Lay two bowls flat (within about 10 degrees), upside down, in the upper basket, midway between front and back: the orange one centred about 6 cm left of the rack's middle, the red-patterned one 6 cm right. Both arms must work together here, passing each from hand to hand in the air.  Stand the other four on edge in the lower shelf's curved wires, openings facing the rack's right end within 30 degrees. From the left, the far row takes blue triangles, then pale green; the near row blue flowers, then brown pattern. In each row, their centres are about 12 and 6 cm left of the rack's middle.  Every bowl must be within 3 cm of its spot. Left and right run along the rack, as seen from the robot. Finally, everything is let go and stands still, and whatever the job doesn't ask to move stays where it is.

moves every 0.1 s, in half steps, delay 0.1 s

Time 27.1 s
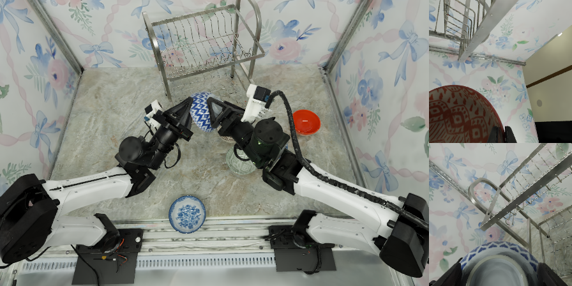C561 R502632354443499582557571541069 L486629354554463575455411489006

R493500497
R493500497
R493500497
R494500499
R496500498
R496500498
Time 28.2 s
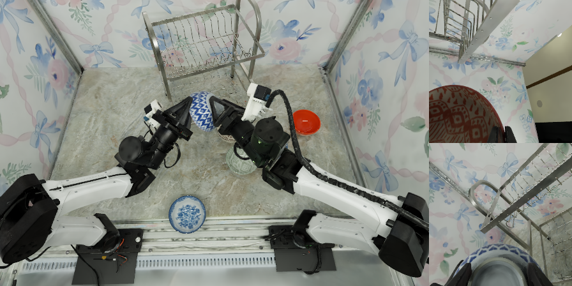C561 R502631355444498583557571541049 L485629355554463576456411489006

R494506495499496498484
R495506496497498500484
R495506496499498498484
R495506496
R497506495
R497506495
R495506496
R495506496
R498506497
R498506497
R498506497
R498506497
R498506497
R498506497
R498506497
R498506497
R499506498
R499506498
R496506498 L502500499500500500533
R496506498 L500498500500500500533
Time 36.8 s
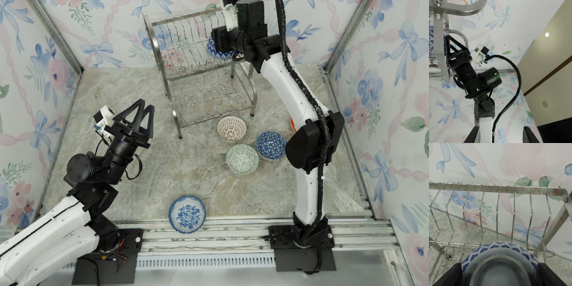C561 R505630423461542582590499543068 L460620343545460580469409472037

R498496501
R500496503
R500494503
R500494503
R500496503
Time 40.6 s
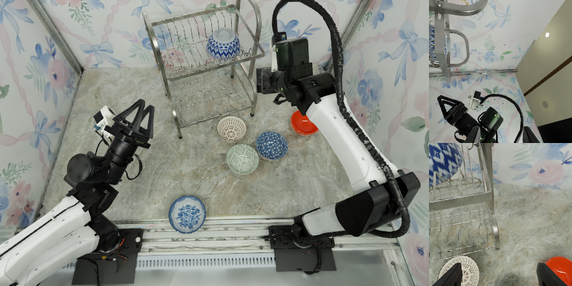C561 R542640385493562578599495512068 L460620343545460580469409472037

R563560477487524492500
R552536483491520494500
R551536486493520493500
R551544486493522493500
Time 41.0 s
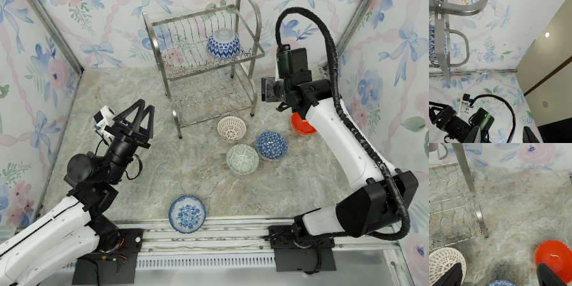C561 R548649384501568573600493505068 L460620343545460580469409472037

R557566484487524492500
R547548486490520493500
R546544492493520493500
R548552495491522491500
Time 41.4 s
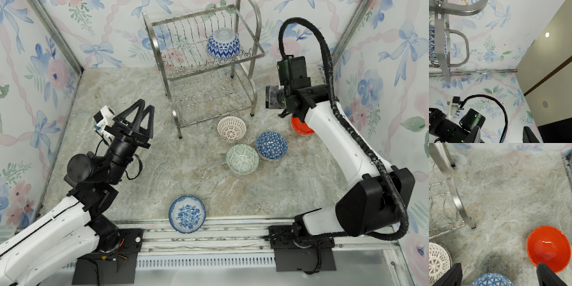C561 R554658382509573567599490497068 L460620343545460580469409472037

R557574491487524489500
R546558492489520491500
R546554492489520491500
R547552493491520491500
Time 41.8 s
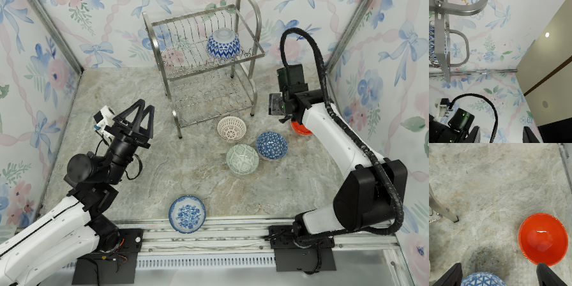C561 R560669381517578561599486490068 L460620343545460580469409472037

R555564490489522491500
R548558488490520490500
R540546491491518491500
R534534493494516492500
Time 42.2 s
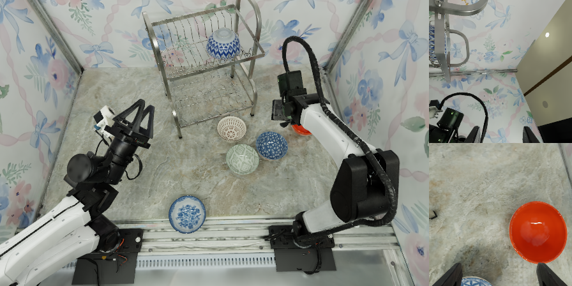C561 R565678380524581554597482483068 L460620343545460580469409472037

R535532494494516492500
R535532490494514492500
R532528490494512492500
R529520489495510493500
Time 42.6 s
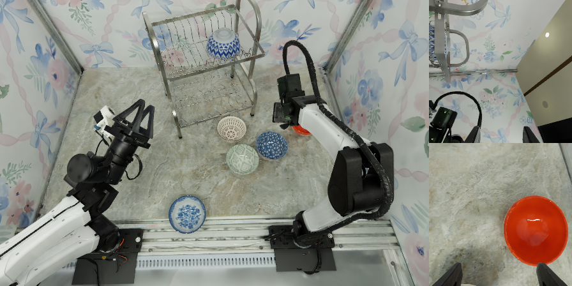C561 R568684381528582550596480479068 L460620343545460580469409472037

R526516491497510492500
R525516490497510492500
R523520488495510493500
R525520487494510492500
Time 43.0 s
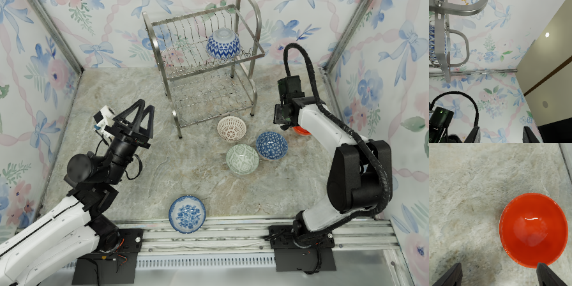C561 R570686381530582549595479477068 L460620343545460580469409472037

R522514486495508493500
R520508486495508493500
R518504487498506494500
R516502488498506494500
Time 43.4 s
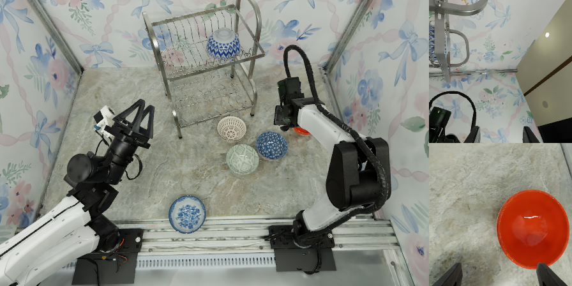C561 R571688381531583547595478476068 L460620343545460580469409472037

R516502488498506494500
R516502488498506494500
R515502490497504495500
R510500490
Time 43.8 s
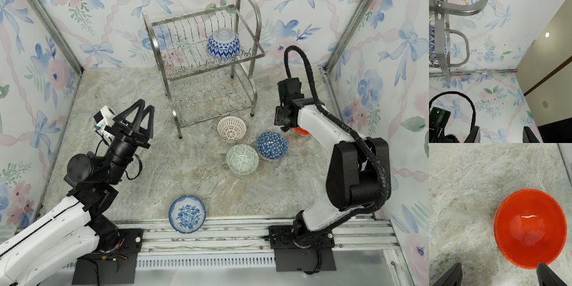C561 R572688380533582547594477475068 L460620343545460580469409472037

R505498494
R501498494
R499498496
hold
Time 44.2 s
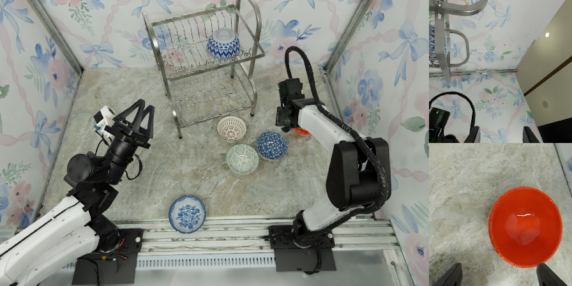C561 R573689379534582545593475474068 L460620343545460580469409472037

hold
hold
R498496501
R498496501
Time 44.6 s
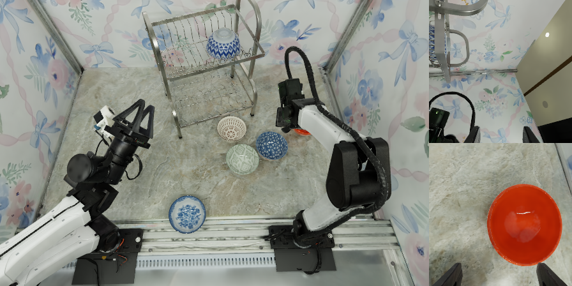C561 R573689379534583545593475474068 L460620343545460580469409472037

R498496501
R498496501
R498496501
R507512527503500500470
R513524550503500500470
R518534566503500500484
R514538568
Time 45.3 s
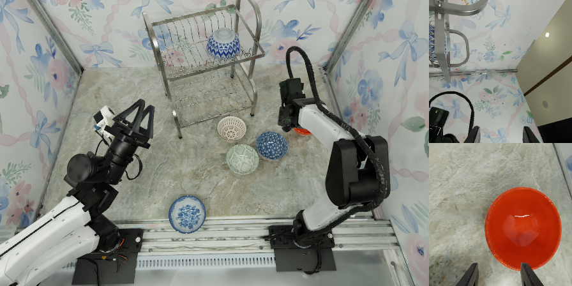C561 R575690381535582544593475473039 L460620343545460580469409472037

R505536558504496502500
R498532546506494501500
R497530537506494501500
R496530532504496502500
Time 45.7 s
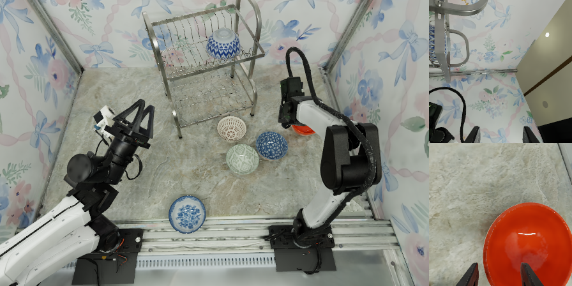C561 R577696387536582544593474472039 L460620343545460580469409472037

R497528524
R500532520
R498532518
R497534517
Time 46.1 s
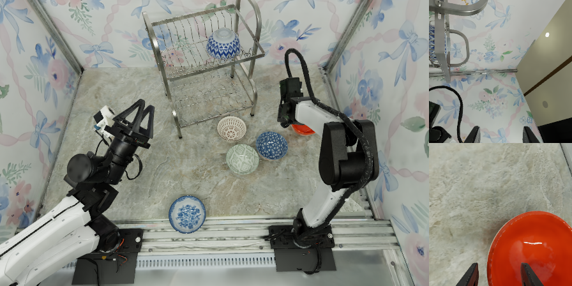C561 R577698390536581546593475472039 L460620343545460580469409472037

R498536514
R498534514
R499532508
R497528507
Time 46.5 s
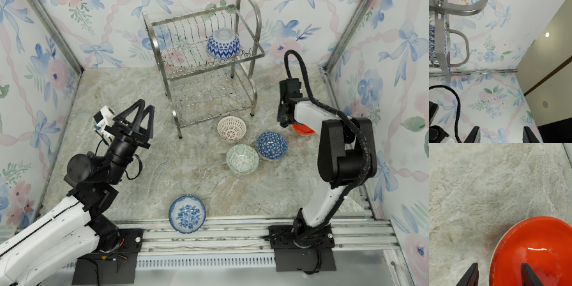C561 R577699391536581546593475472039 L460620343545460580469409472037

R498526504
R498526504
R497526502
R497526502
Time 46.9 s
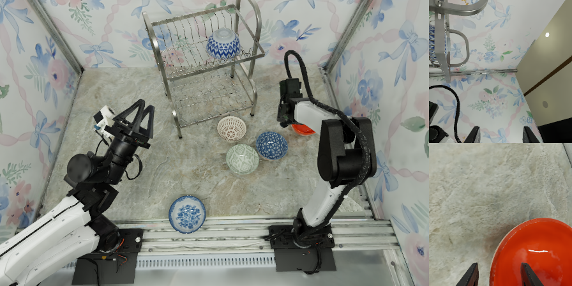C561 R577700392536581547593475472039 L460620343545460580469409472037

R498524501
R498514501
R498504501
hold
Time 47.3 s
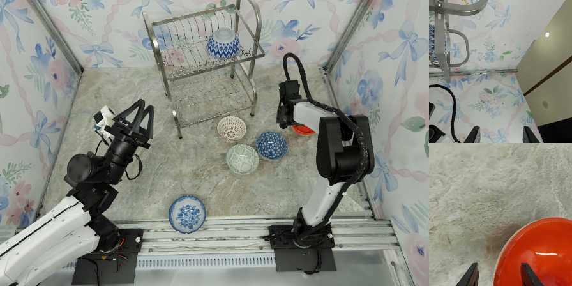C561 R577703392535582545593475473039 L460620343545460580469409472037

hold
hold
hold
R500500500500500500462 L500498500500500500516
R500498500500500500462 L500500500500500500516
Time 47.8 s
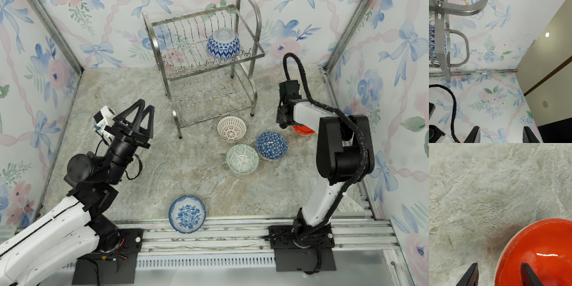C561 R577703392535582546593475473028 L460620343545460580469409472041

R500498500500500500484 L500498500500500500509
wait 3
R498470497 L513512508494500499500
R495440496501500502496 L527526513490500500500
R495432496 L527528513489498498500
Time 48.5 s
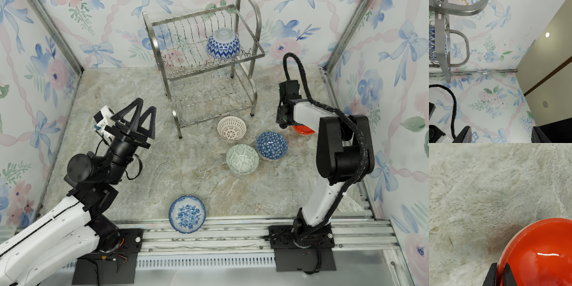C561 R577703391534583545593475474006 L460621343546461580469409473053

R478410494505500511496 L525528514490498497500
R461400491508500519496 L518524512492494496500
R448396483509502526496 L516520508494494495500
R452418485506502523496 L511516505495494493500
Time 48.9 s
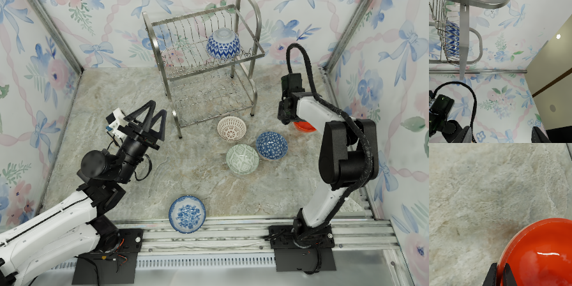C561 R575694390531584545594479474006 L466626346547467582470407480053

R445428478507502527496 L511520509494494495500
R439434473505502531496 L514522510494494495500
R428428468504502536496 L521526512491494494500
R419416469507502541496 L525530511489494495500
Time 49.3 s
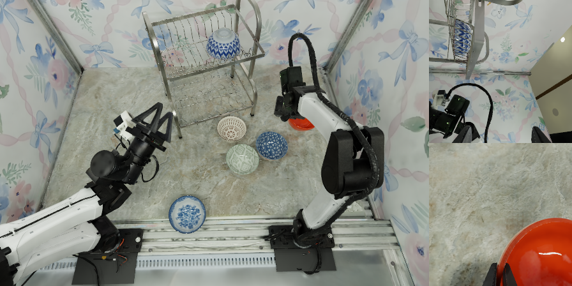C561 R567686387521587545596490474006 L470630347547470583470406483053

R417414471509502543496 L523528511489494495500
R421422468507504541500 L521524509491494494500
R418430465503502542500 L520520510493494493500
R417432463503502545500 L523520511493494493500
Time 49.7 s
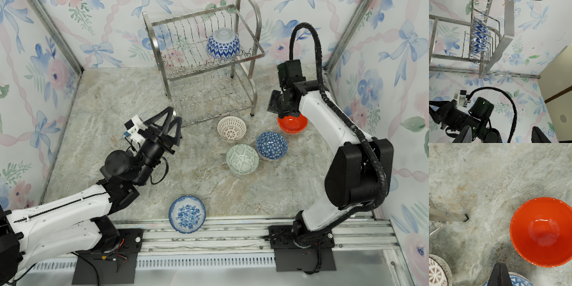C561 R556676384505587548596509474000 L475637349547477585472405490053

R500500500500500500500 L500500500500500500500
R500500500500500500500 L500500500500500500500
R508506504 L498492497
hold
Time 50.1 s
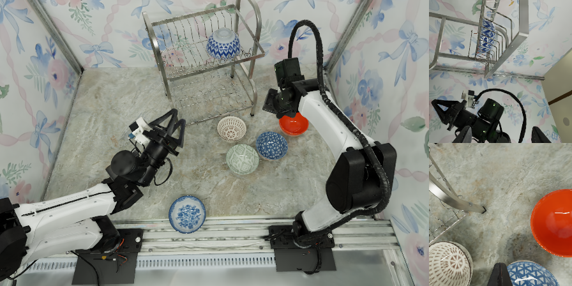C561 R552674382499588548595516474000 L476639349547479586472404492053

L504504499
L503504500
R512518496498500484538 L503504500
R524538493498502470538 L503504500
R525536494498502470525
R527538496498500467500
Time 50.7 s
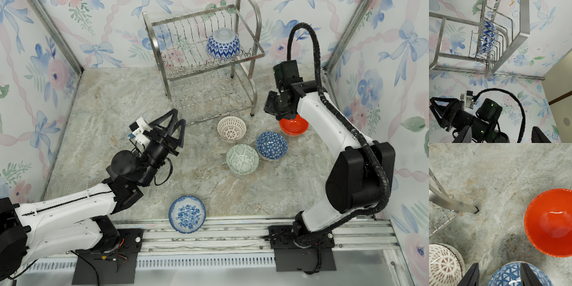C561 R553677381505588547596509473038 L477640349547479586472404492053

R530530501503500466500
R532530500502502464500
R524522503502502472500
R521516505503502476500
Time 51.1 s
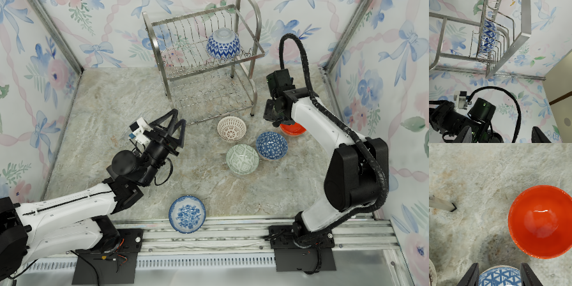C561 R557683379518587545596494474038 L477640349547480586472404493053

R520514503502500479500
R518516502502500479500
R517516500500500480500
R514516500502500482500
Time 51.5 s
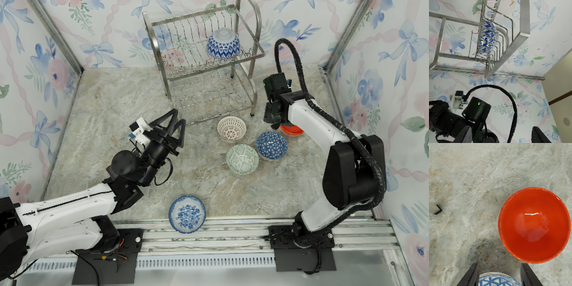C561 R559685379525585545595486474038 L477640349547479586472404492053

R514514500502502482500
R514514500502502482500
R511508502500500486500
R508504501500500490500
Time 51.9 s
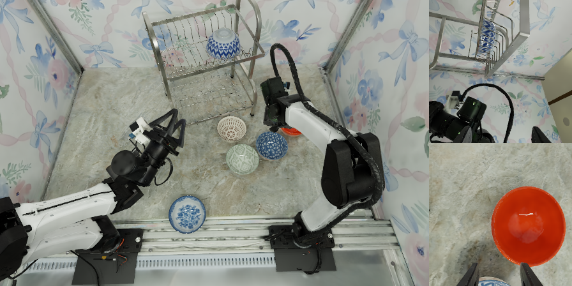C561 R561688379531584545594479474038 L477640349547479586472404492053

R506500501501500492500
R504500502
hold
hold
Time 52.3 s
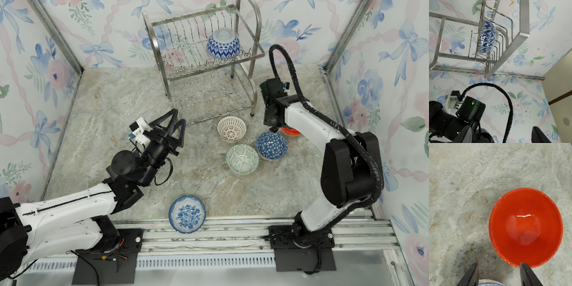C561 R562688379533583546594477474038 L477640349547479586472404492053

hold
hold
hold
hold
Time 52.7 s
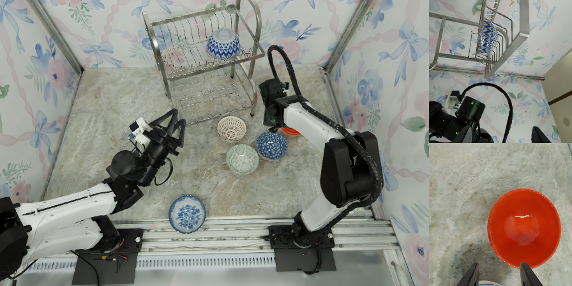C561 R562688379535582546593475474038 L477640349547479586472404492053

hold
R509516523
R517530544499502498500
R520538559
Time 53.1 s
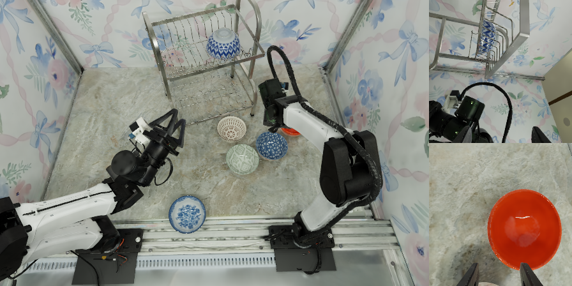C561 R562690380535582545593474474038 L477640349547479586472404492053

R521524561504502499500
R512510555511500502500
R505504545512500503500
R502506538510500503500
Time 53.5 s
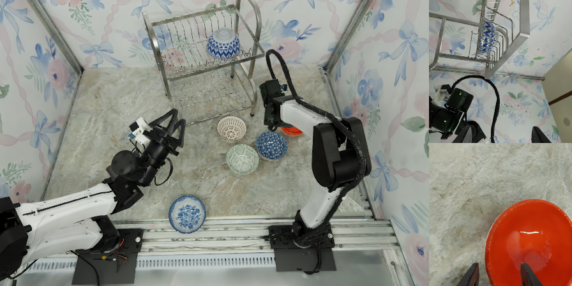C561 R565698386538582543592471474038 L477640349547479586472404492053

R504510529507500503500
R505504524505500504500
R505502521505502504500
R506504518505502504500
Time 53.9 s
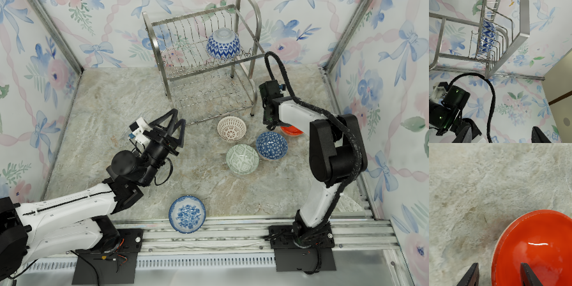C561 R565700389537581544592472474038 L477640349547479586472404492053

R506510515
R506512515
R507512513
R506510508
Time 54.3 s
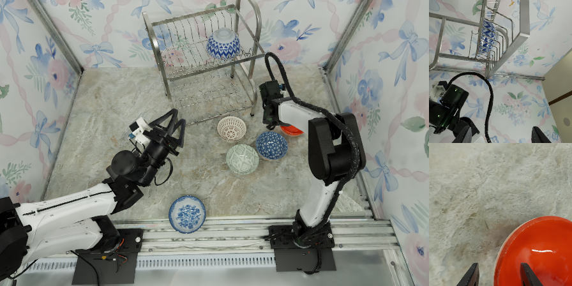C561 R565702391537581546592472474038 L477640349547479586472404492053

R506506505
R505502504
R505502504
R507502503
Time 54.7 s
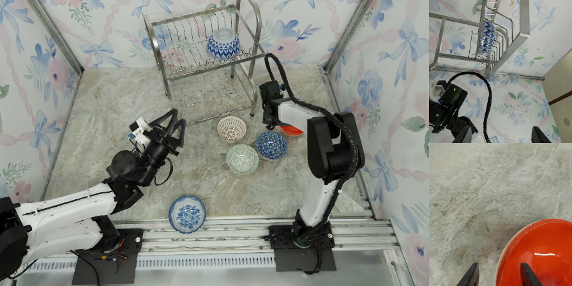C561 R565702391537581546592472473038 L477640349547479586472404492053

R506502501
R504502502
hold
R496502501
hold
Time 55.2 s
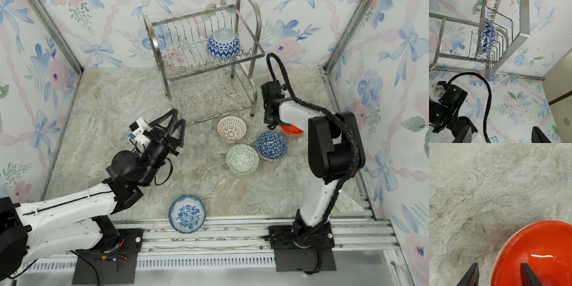C561 R566703391537581546592473473038 L477640349547479586472404492053

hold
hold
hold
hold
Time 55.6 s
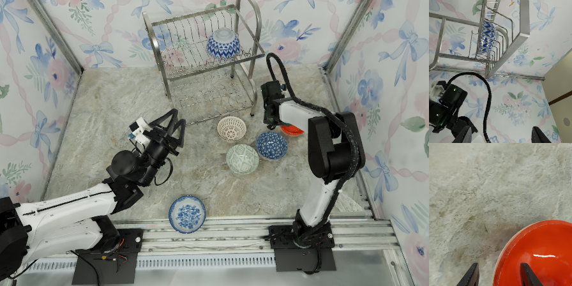C561 R566703391536581546593473473038 L477640349547479586472404492053

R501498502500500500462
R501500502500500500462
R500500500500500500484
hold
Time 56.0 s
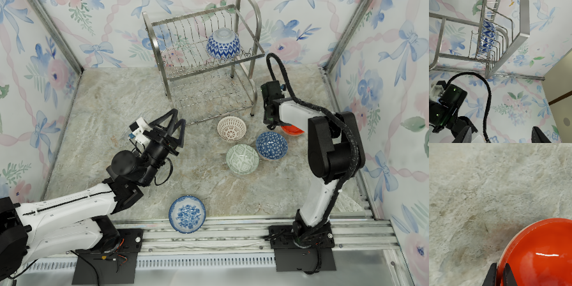C561 R566703391536581545593474473006 L477640349547479586472404492053

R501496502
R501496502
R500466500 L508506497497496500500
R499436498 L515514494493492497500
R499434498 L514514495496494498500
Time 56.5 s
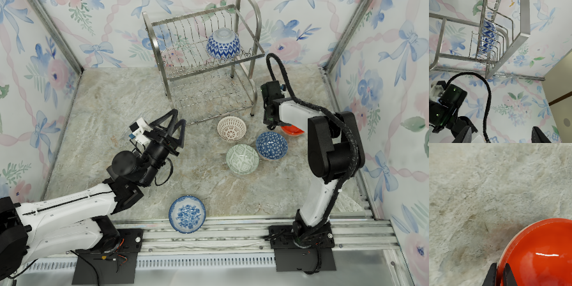C561 R566703391536582544593473474006 L477640349546480586472404493053

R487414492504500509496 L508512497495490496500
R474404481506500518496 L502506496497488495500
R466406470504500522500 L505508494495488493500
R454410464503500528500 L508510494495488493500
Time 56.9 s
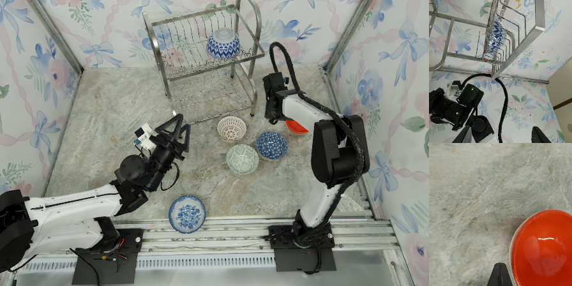C561 R565693391534582546593477473000 L480644347544483588472404495053

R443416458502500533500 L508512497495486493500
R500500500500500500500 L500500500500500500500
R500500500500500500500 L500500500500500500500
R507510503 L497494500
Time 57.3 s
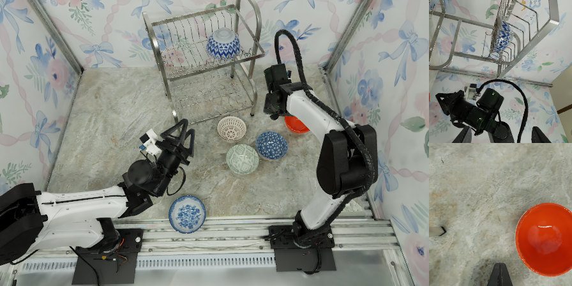C561 R560684389526584548595486473000 L482646346542485590472404497053

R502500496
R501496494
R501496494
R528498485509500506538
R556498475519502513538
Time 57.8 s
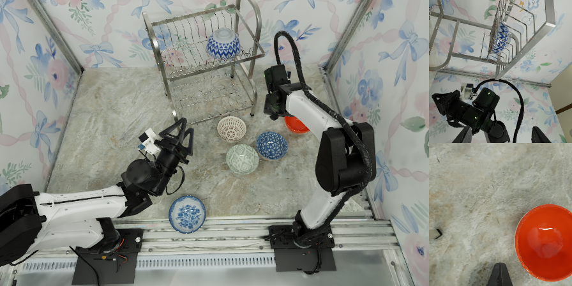C561 R561686389527584547595485473007 L482646346541485590472404496053

R560494474520502515524
R560474487531500519500
R550468498539494524500
R539476496535492522500
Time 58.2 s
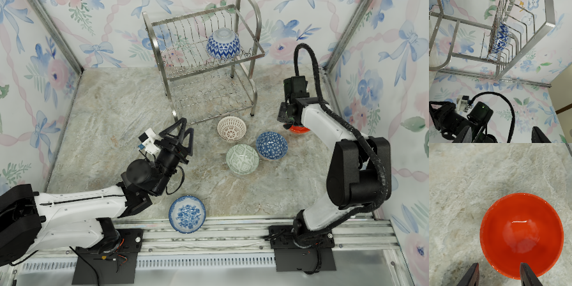C561 R573688383524583551594492468038 L482646346541485590472404496053

R543478494535492522500
R537474500537492520500
R532476497536490519500
R521474505529490513500
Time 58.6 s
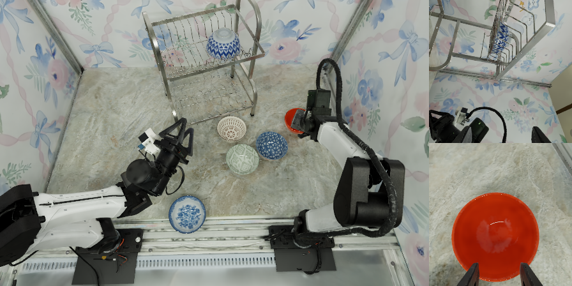C561 R583689378517578560594506466038 L482646346542485590472404497053

R510470510527490510500
R507472510526490509500
R511476502523492508500
R514478500522494506500
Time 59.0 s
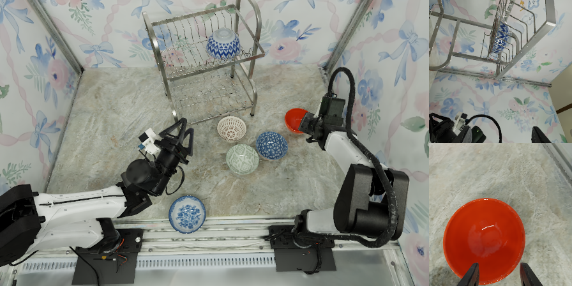C561 R588689377513574566593514467038 L482646346542485590472404497053

R510476503521492505500
R505476504519492506500
R505476504519492506500
R505478504518494504500
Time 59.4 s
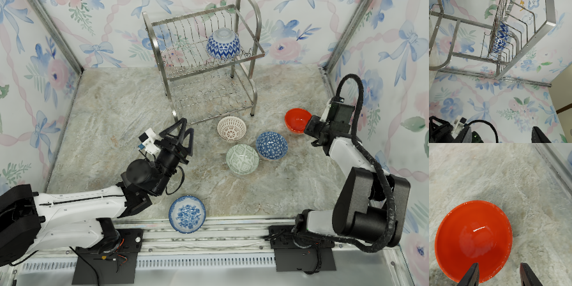C561 R591689375511571570593518467038 L482646346542485590472404497053

R504478502518494504500
R498478504514494502500
R495478506513492501500
R491478509512492499500
